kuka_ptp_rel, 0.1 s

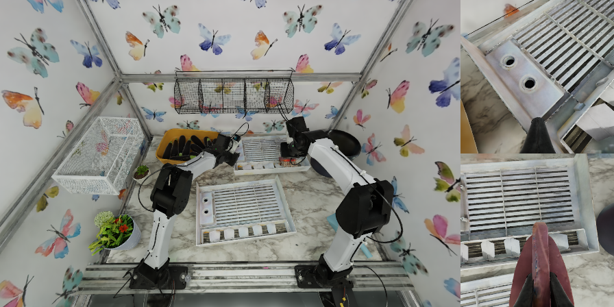R joints 13 107 98 -52 11 11, 459 -231 179, 50 -8 -86, -3 -100 7, 17. L joints -26 131 99 -14 9 8, 528 18 71, 56 -44 -71, -62 -79 0, 0. Camera -53 42 802, 63 0 -77, -1 -100 0

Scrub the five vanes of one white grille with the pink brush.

R: GRIP(0.0)
L: PTP_REL {A1 0.03, A2 -0.03, A3 -0.19, A4 0.15, A5 0.02, A6 0.02}
